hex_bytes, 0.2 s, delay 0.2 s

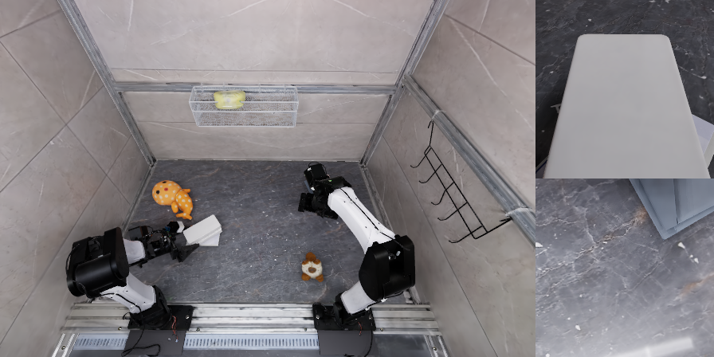R 194 732 468, 9 94 32, 97 -1 -26, 90. L -298 848 413, 77 35 54, 58 -3 -81, 90. Camera 894, 1 76 65, 100 -1 0

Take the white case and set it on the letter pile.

8008008008008008000008FC80165D80D800802013
